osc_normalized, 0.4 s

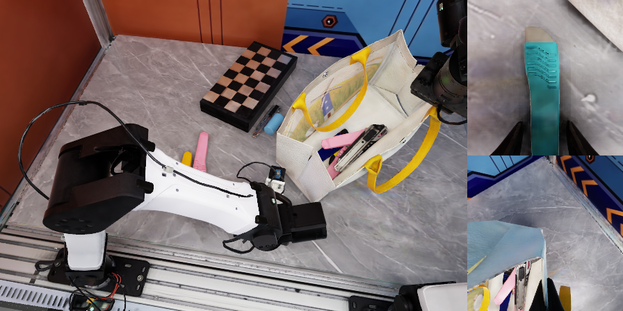R 332 -299 281, 53 -31 -79, -55 -83 -5, 4. L 168 -26 18, 50 -3 -87, -9 -100 -1, 46. Camera -120 3 687, 55 9 -83, 16 -99 0

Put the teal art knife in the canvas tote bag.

[0.000, 0.000, 0.000, 0.000, 0.000, 0.000, 1.00, 0.001, -0.002, 0.002, 0.011, 0.002, -0.009, 0.97]
